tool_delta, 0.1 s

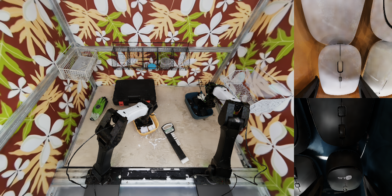R 458 756 493, 6 100 1, 98 -6 17, 66. L -27 757 338, -10 99 -5, 90 11 42, 62. Camera 795, 0 78 63, 100 0 0

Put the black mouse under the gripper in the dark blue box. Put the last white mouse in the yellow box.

R498502462500499500499 L500494458500500501499
